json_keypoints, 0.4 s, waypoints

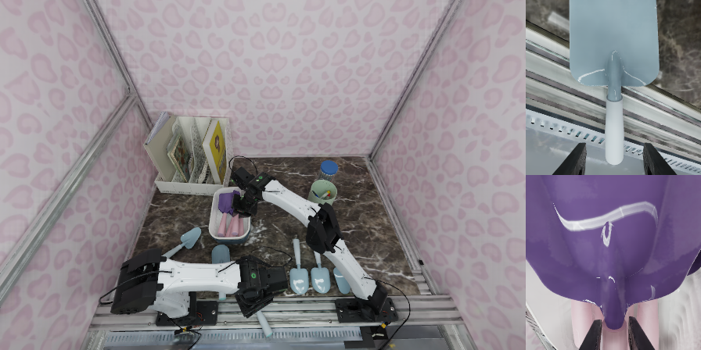R 336 153 87, -4 45 -89, -8 -89 -45, 19. L 9 71 66, -15 -9 -98, 49 -87 0, 47. Camera -119 60 894, 64 -2 -77, -2 -100 1
{"right": {"points": [340.4, 98.7, 193.4, 337.5, 170.3, 95.2, 334.4, 135.8, 77.8]}, "left": {"points": [27.2, 80.9, 183.6, 25.3, 41.3, 65.5, -7.8, 99.7, 65.6]}}

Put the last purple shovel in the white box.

{"right": {"points": [341.7, 103.3, 192.6, 340.7, 166.7, 90.2, 339.4, 148.9, 81.1]}, "left": {"points": [26.0, 79.9, 157.1, 24.5, 40.0, 39.1, -8.7, 98.5, 38.9]}}
